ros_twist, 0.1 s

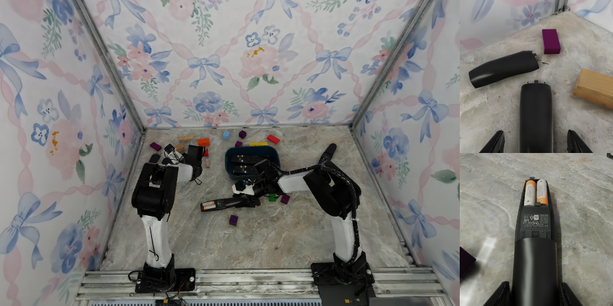R 287 45 16, -15 85 -50, 99 17 0, 39. L 475 329 45, 57 66 -49, 76 -65 0, 57. Camera -118 68 882, 61 0 -80, -3 -100 -2

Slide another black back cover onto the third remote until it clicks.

right_twist: {linear: {x: 0.000, y: 0.000, z: 0.000}, angular: {x: 0.00, y: 0.00, z: 0.00}}
right_gripper: {position: 0.000}
left_twist: {linear: {x: 0.006, y: 0.008, z: -0.015}, angular: {x: 0.00, y: 0.00, z: 0.00}}
left_gripper: {position: 0.057}
